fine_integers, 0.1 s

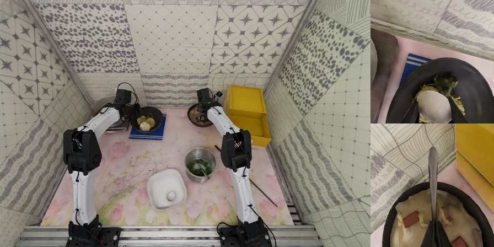R 626 -210 114, 67 -26 -69, -59 -76 -29, 5. L 605 219 109, 65 -12 -75, 15 -95 28, 35. Camera -46 -58 800, 63 -1 -78, 0 -100 1
62573,-20994,11436,-26584,10911,-12275,513,60482,21908,10914,27301,3509,9872,3513

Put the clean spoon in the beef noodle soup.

62783,-20903,10432,-26590,10863,-12232,317,62143,21520,9849,27266,2840,9924,3260
